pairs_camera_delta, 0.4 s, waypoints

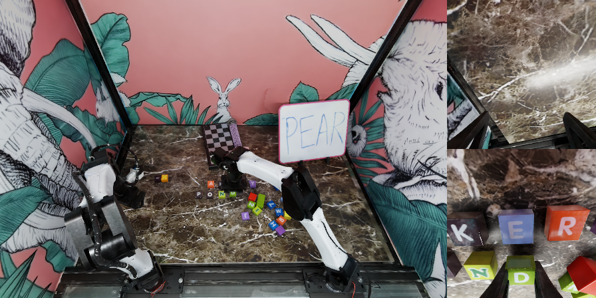R 40 187 932, -1 65 76, 100 1 1, 29. L -353 196 819, 1 58 82, 94 27 -20, 92. Camera 863, 2 -64 -77

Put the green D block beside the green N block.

R: position x=-1 y=+7 z=+3 rotation rx=-0.2 ry=-0.2 rz=-0.5 grip=-10 | L: position x=+1 y=+0 z=+1 rotation rx=+0.3 ry=+0.1 rz=-0.1 grip=+1
